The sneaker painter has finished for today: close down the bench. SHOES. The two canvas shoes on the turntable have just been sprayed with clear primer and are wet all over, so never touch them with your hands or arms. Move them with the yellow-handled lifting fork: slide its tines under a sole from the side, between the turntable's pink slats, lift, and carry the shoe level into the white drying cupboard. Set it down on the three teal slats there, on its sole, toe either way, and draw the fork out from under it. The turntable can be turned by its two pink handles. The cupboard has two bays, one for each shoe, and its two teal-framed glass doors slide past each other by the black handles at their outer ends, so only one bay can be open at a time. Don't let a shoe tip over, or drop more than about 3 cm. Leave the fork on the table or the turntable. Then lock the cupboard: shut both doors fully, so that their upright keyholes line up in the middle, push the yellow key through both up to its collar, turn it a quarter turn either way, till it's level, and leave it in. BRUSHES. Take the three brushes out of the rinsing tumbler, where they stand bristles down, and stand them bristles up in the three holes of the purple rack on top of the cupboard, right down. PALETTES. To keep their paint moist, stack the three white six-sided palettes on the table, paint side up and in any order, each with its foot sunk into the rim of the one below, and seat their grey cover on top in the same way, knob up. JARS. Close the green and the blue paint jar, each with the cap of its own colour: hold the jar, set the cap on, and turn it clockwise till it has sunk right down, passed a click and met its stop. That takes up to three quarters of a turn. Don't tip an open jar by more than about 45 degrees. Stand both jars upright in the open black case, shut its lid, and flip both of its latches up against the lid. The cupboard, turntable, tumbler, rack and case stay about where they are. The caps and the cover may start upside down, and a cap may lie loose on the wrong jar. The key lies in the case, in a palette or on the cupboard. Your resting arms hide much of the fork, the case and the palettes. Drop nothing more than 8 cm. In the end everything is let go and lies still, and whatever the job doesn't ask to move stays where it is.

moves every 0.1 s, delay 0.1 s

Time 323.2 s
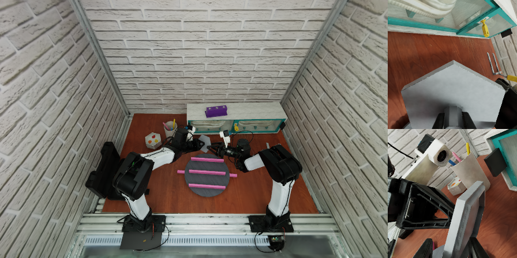C551 R521692370406501535528561574036 L517693375571551549568432472018

hold
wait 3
R512499495
R523498491
R528498489 L485497498497499503490
R527494487 L470495497494497507490
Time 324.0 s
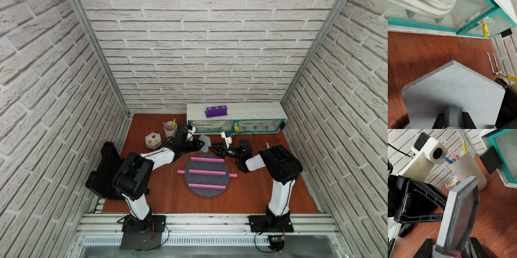C551 R524694370407503535529563572036 L517693375571551549568432472018

R516489489503498501500 L471494495494497507490
R508488490503497501500 L465489494494497508490
R502490491503497501500 L462490491492497510490
R501491492 L455493490490497512490
R501492493 L451496489488496513490
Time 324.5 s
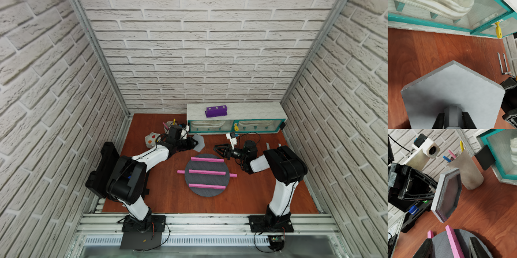C551 R530694368406502535529563572036 L505691376563560548575437480018

R502492494 L450499486487497514490
R501493496 L451502484486497514490
R501495498 L450504484486497514490
L449505484485497514490
L450504484486497514490
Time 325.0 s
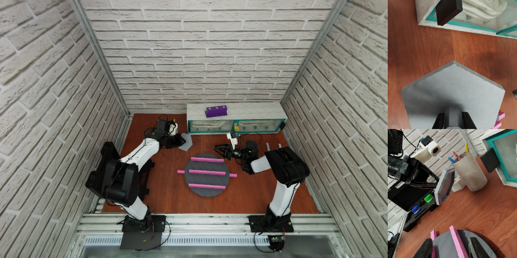C551 R530691367406501534527561574036 L486690376551574544584447493018

L450506486485497514490
L451511487483497515490
L452516488482497514490
L453520489481496514490
L452520490480496514490
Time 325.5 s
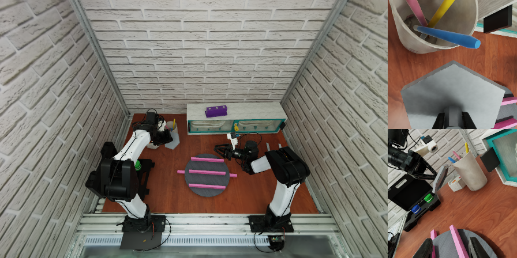C551 R530692367406501534527562574036 L468689378536585538591460504018

L456518492481496514490
L457516497481496514490
L458517498480496514490
L461517498481496513490
L463518501480496513490
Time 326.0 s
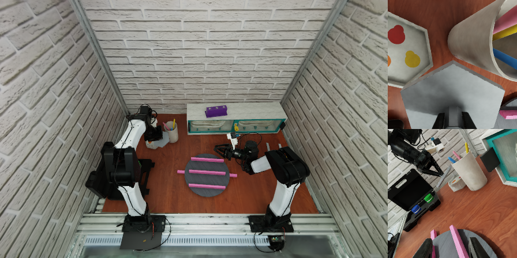C551 R530692367406501534527562574036 L451693384519594527596476515018

L468518502480496512490
L472516503481496511490
L479515494483497509490
L482513489483497508490
L485511489484497506490
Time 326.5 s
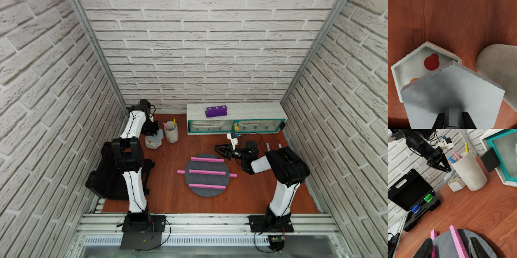C551 R530692367406501534527561574036 L441697394507598517597490521018

L487510492486496506490
L489512489486496505490
L490512485486496504490
L491510486486497504490
L491510487487497504490
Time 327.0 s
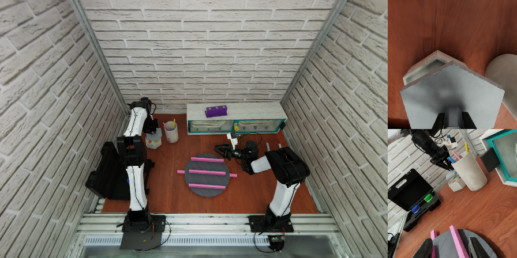C551 R530692367406501534527561574036 L438699398501599512597496523018

L491510487487497504490
L492511484487497503490
L494510481488497502490
L495509479488497502490
L496508480489497501490
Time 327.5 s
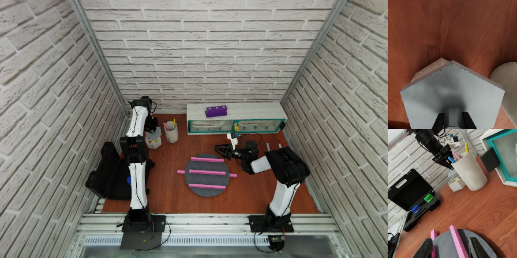C551 R530692367406501534527561574036 L437700401499599510597499524018

L496507481490497501490
L496508482490497501490
L496507484491498501490
L497506488493499501490
L497503493496499501490
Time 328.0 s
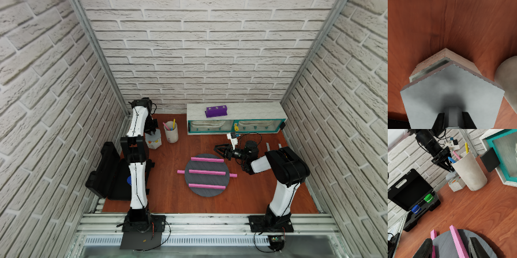C551 R530692367406501534527561574036 L436701397498600503597502525018

L498499497
L499497500
L500497501
L500497502
L500498502
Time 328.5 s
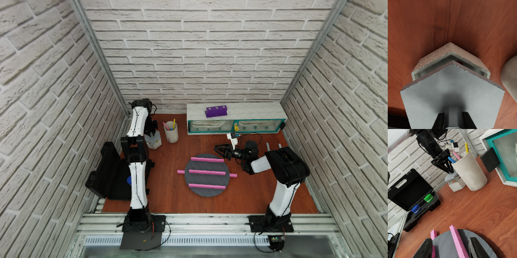C551 R530692367406501534527561574036 L436702395497600500596503526018

hold
hold
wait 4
L500506499
L499510498500500499490
L498513498
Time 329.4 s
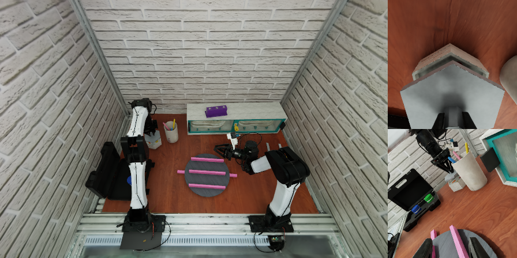C551 R530692367406501534527561574036 L436703395497600499596503526018

L498505501503500499490
L499496506506500499490
L500499505506501499490
L500498505505501499490
L500498504504500499490
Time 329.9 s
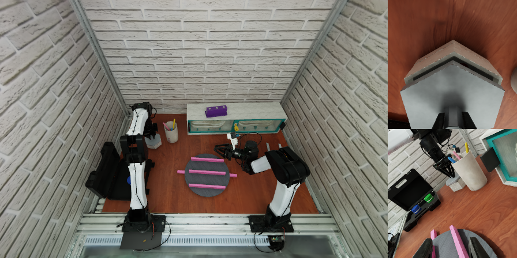C551 R530692367406501534527562574036 L435707393498600497596503527018

L500498504503500499490
L500498504503501499490
L500498504503501499490
L500498504503501499490
L500498504503501500490
L500499504503501500490
L500499504
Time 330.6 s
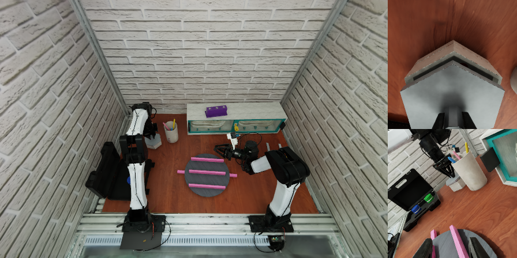C551 R530692367406501534527562574036 L435707393498600498596503527018

L500499504
L500501504
L501503503
L501505502
L501507503
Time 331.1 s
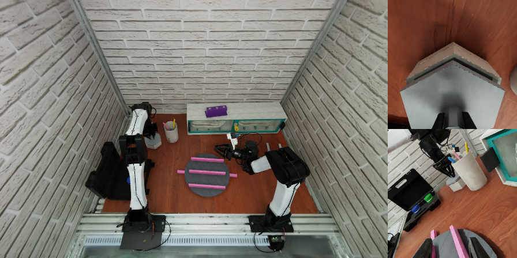C551 R530692367406501534527562574036 L435707394498600499596502526018

L501506503
L501507503
L501507503
L501506502
L501506502
L501506502
L501506502
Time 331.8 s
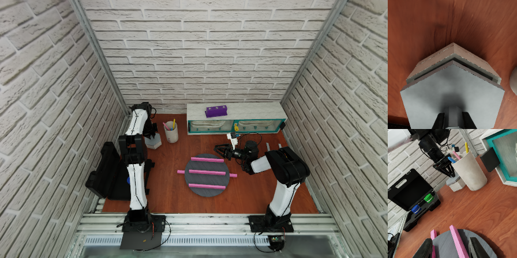C551 R530692367406501534527562574036 L435707394498600500596502526018

L501506502
L501506502
L501506502
L501506502
L501506502
L501506502
L501501502
L501497502
L501494504
L501493505
L501493500
L502494493496500499490
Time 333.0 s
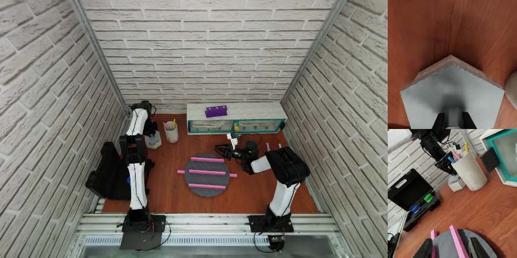C551 R530692367406501534527562574036 L434707398497600505596502526018

L502494488495500499490
L502495486494500499490
L502495486494500499490
L502495486494500499490
L502498488495500499490
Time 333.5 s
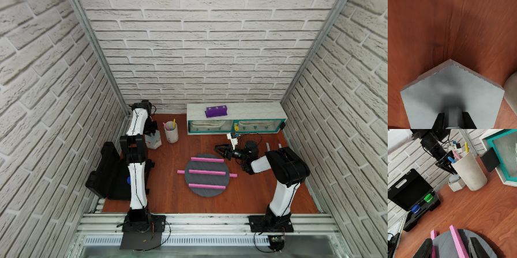C551 R530692367406501534527562574036 L434706399497600505597502526018

L502502490496500499490
L501504492497500499490
L501504492497500500490
L501501494
L501499495
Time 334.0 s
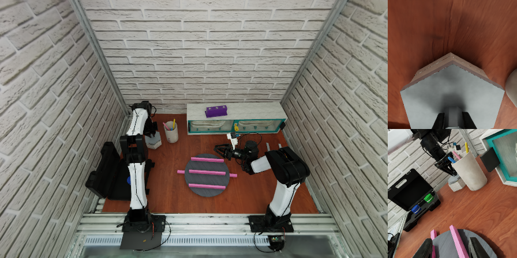C551 R530692367406501534527562574036 L435707397498600502597502526018

L501499494
L501499495
L500499495
L500499496
L500499496
L501499496
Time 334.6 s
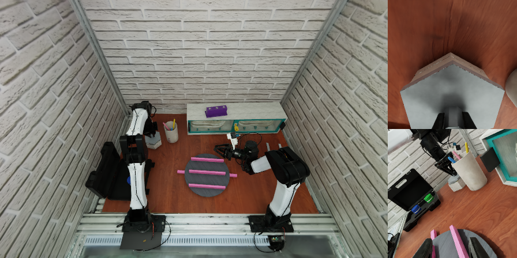C551 R530692367406501534527562574036 L435707397498600503597502526018

L501499497
L501501497
L501503497
L501505497
L501507498
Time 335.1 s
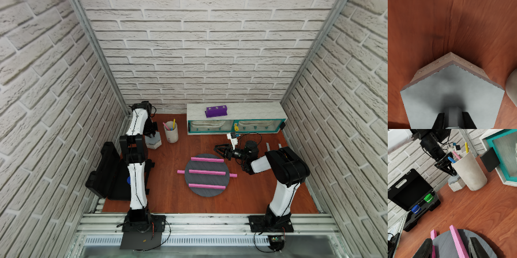C551 R530692367406501534527562574036 L435707397498600503597502526018

L501507498
L501507498
L501506498
L501506498
L501506498
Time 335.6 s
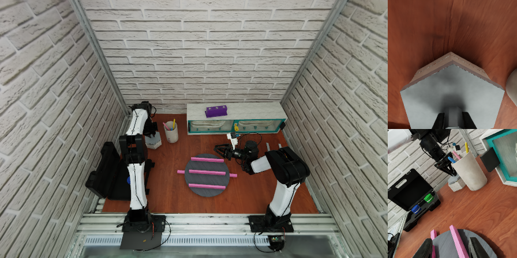C551 R530692367406501534527562574036 L435707397497600503597502526018

L501507498
L501506498
L501506498
L500506498
L500506498
L500506499
L500506499
L500506499
L500505499
L500505499
L500505499
L500505499
L500505499
L500505499
L501505499
L500500499
L500495499
L501493496
L501492493
L501492493
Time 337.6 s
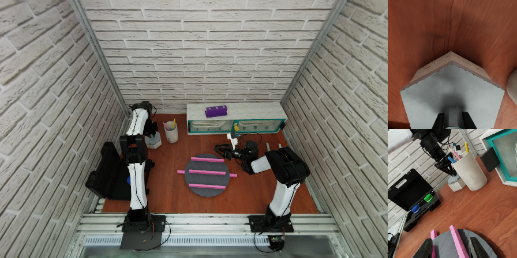C551 R530692367406501534527562574036 L435707396497600502597502525018

L501492493
L501492494
L501492494
L501492494
L501492494
L501495494
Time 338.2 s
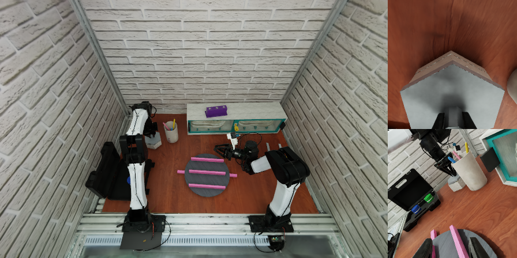C551 R530692367406501534527562574036 L435707396497600502597502525018

L501499495
L501499497
L499495503
L499495504
L499495503
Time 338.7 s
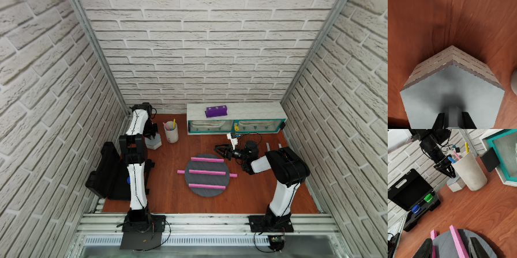C551 R530692367406501534527562574036 L435708394498600499597502525018

L499495503
L499495504
L499495504
L499495504
L499495503
L499495503
L499495503
L499497503
L500499504
L500501503
L500503503
L499503504
L499503504
L499503504
L500503504
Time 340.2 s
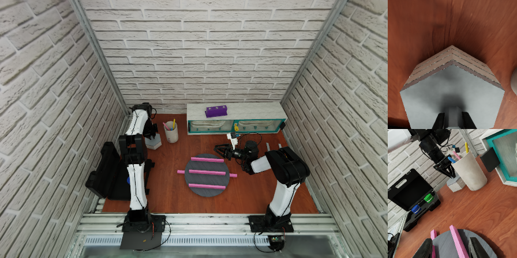C551 R530692367406501534527562574036 L435708394498600500597502525018

L500503504
L499503504
L499503504
L500503504
L500503503
L500503502
L500503502
L500503502
L499503502
L500503502
L500503502
L500503502
L500503502
L500503502
L500503502500499500515
L500503502500499500515
L500502502500500500513
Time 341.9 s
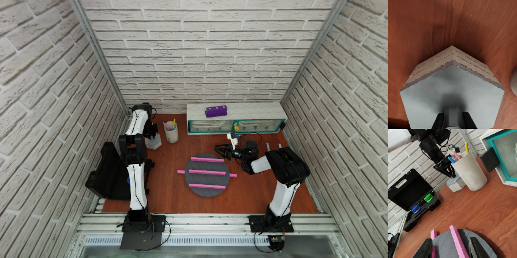C551 R530692367406501534527562574036 L435708394498600501597502526025

hold
hold
hold
L499498501
L499497502
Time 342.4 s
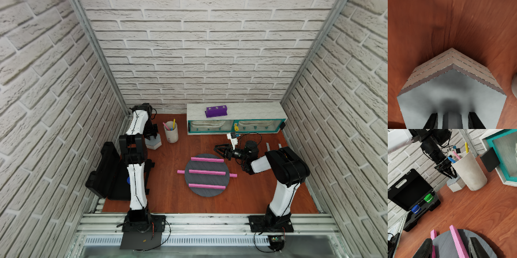C551 R530692367406501534527562574036 L435709394498600500596502526031

L499485499
L499473496
L494468489500501501468
L490469482499503501468
L481467471499505503488
